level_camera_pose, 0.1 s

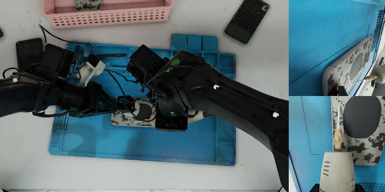R 61 792 216, 2 100 -3, 8 3 100, 35. L -75 838 255, 79 61 -5, 60 -80 -4, 0. Camera 859, 0 95 32, 100 0 0
R515698304502600497508503600035 L481709314579561495560420496000

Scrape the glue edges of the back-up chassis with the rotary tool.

R521699302506600494511505599000 L481711314578563495563422497000
